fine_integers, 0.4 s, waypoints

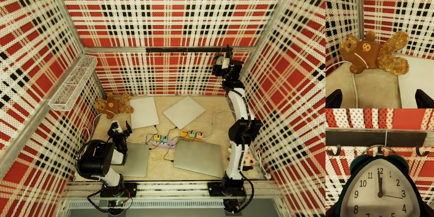R 652 -332 394, 99 -4 -12, -4 -100 4, 85. L 356 344 137, 95 30 -5, 30 -95 7, 93. Camera -123 57 890, 63 0 -77, -1 -100 0
65205,-33224,39366,23119,33,20424,8531,35610,34367,13746,-21302,-4015,-20481,9320

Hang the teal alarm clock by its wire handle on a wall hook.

66308,-33360,37799,23247,45,20277,4537,35616,34364,13767,-21296,-4012,-20489,9320
